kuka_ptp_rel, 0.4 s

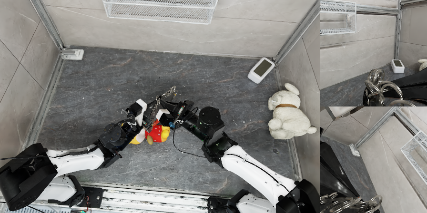R joints 40 75 40 30 -15 -47, 302 -4 275, 58 81 -7, 60 -37 71, 2. L joints -46 82 27 65 -9 4, 304 27 256, 79 -60 15, -60 -80 -3, 2. Camera -47 -12 924, 46 2 -89, 8 -100 1

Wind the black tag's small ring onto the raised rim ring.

R: PTP_REL {A1 -0.01, A2 0.07, A3 0.80, A4 -1.47, A5 -0.30, A6 6.39}
R: GRIP(0.0)
L: GRIP(0.0)
